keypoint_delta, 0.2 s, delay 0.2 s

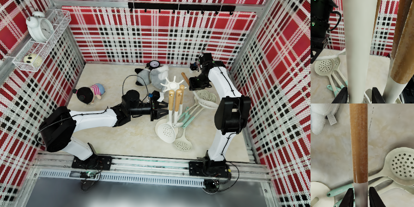R 222 720 593, -21 94 28, 95 13 27, 19. L 69 643 404, 99 10 8, 8 -4 -100, 35. Camera 885, 1 83 56, 100 -1 0

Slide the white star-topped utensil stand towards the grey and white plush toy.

R500500500519503505482498495 L504497501500498506500495497
